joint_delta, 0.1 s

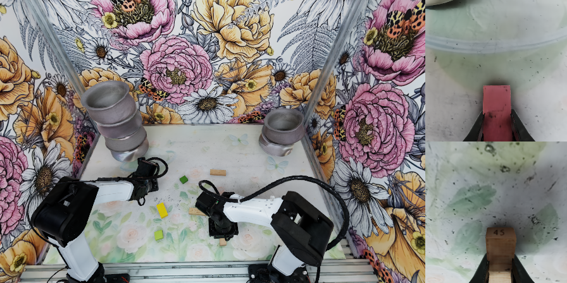R joints 51 90 45 -46 0 51, 146 -124 18, -1 -1 -100, 0 -100 1, 24. L joints -24 106 50 -2 -19 -27, 389 190 14, 59 10 -80, 16 -99 0, 28. Camera -121 -67 862, 66 -4 -75, -6 -100 0

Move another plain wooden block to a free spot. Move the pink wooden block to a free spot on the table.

R500499499506499496488 L503506503502501500484
